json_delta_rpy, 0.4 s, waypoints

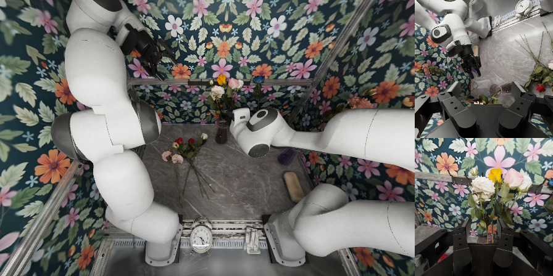R 474 -22 401, 93 21 -31, 23 -97 3, 46. L 492 240 604, -31 -64 -70, 0 74 -68, 85. Camera -91 84 916, 61 0 -79, 0 -100 0

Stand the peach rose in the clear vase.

{"right": {"position": {"x": -55.1, "y": 1.7, "z": 19.0}, "rotation": {"roll": -1.1, "pitch": -0.9, "yaw": 0.3}}, "left": {"position": {"x": -0.1, "y": 0.0, "z": 0.0}, "rotation": {"roll": -0.1, "pitch": 0.0, "yaw": 0.0}}}
